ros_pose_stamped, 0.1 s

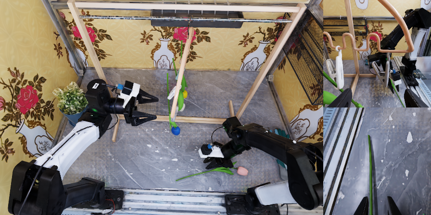R 143 -139 57, -26 63 -73, 96 20 -17, 24. L 243 82 318, -4 -100 0, -100 4 1, 67. Camera -110 37 836, 57 3 -82, 4 -100 -1
right_pose: {position: {x: 0.1430, y: -0.1388, z: 0.0575}, orientation: {x: -0.610, y: -0.701, z: -0.165, w: 0.329}}
right_gripper: {position: 0.0241}
left_pose: {position: {x: 0.2427, y: 0.0820, z: 0.3180}, orientation: {x: 0.491, y: -0.510, z: 0.487, w: 0.511}}
left_gripper: {position: 0.0669}

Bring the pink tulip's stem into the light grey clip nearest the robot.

right_pose: {position: {x: 0.1345, y: -0.1468, z: 0.0566}, orientation: {x: -0.602, y: -0.715, z: -0.140, w: 0.327}}
right_gripper: {position: 0.0239}
left_pose: {position: {x: 0.2428, y: 0.0820, z: 0.3180}, orientation: {x: 0.491, y: -0.510, z: 0.486, w: 0.512}}
left_gripper: {position: 0.0680}
